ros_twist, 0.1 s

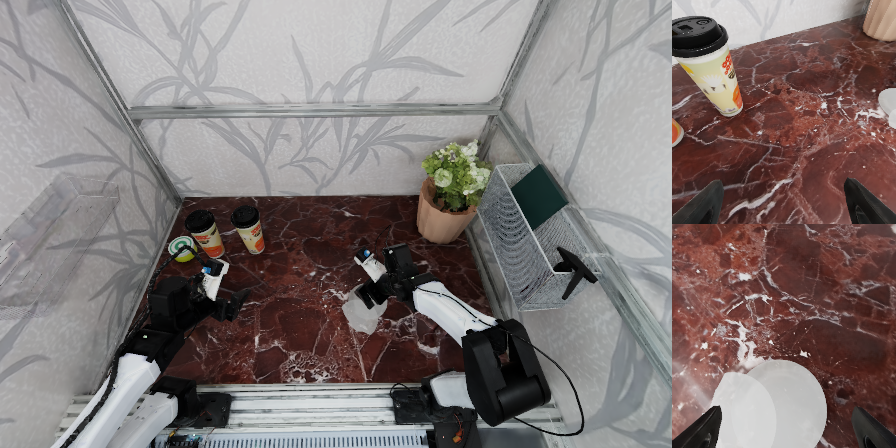R 304 -164 96, 47 41 -78, 69 -73 2, 94. L 261 207 171, 76 -43 -48, -49 -87 0, 86. Camera -124 -66 894, 63 0 -77, -2 -100 -1

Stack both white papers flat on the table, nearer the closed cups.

right_twist: {linear: {x: -0.035, y: -0.057, z: -0.013}, angular: {x: -0.09, y: 0.13, z: 0.03}}
right_gripper: {position: 0.094}
left_twist: {linear: {x: 0.000, y: 0.000, z: 0.000}, angular: {x: 0.00, y: 0.00, z: 0.00}}
left_gripper: {position: 0.086}
